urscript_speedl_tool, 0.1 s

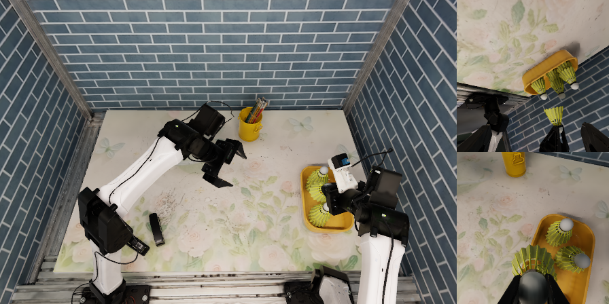R 291 683 350, -19 70 69, 95 -3 30, 24. L 27 688 413, 64 77 1, 46 -39 80, 88. Camera 926, 1 82 57, 100 -1 0

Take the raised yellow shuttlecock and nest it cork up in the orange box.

speedl(in_tool([-0.016, 0.036, 0.000, -0.16, -0.29, 0.27]), a=5) # right
rq_move(207) # right
speedl(in_tool([0.000, 0.000, 0.000, 0.00, 0.00, 0.00]), a=5) # left
rq_move(10) # left
